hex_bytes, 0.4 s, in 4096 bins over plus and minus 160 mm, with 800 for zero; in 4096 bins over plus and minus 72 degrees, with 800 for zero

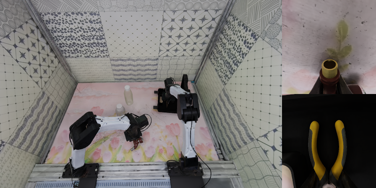R 211 861 640, 7 95 31, 98 0 -21, 37. L -61 861 314, 1 100 0, 93 -1 36, 20. Camera 879, -1 77 63, 100 1 0

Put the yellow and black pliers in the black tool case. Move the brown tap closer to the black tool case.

7FC8027FF8037FE8039A6800800800800800800CDA
